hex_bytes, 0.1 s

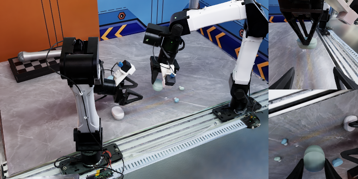R 97 671 919, -22 98 -3, -97 -22 -13, 40. L 12 691 880, 93 31 19, 21 -4 -98, 76. Camera 790, 0 61 79, 100 0 0

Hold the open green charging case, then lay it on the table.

8087E37DE7DE8018049E38377E883B7D38168072D2
